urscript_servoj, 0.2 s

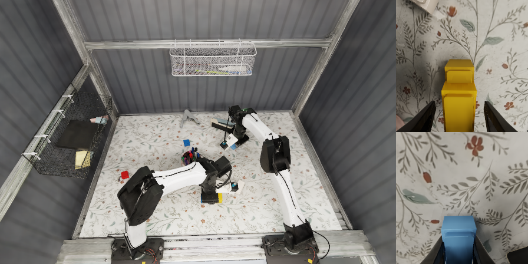R joints 16 149 137 -74 0 -109, 492 -156 20, 5 3 -100, 81 58 6, 31. L joints -56 105 74 -52 5 35, 190 2 54, -2 -13 -99, -100 2 2, 59. Camera -128 60 889, 63 -1 -77, -3 -100 -1
servoj([0.2775, 2.5924, 2.3876, -1.2933, -0.0074, -1.9030]) # right
rq_move(168) # right
servoj([-0.9732, 1.8396, 1.2922, -0.9090, 0.0829, 0.6072]) # left
rq_move(92) # left

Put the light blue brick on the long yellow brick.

servoj([0.2777, 2.5890, 2.3938, -1.3003, -0.0069, -1.9029]) # right
rq_move(206) # right
servoj([-0.9676, 1.8034, 1.3811, -1.0317, 0.0866, 0.6039]) # left
rq_move(90) # left
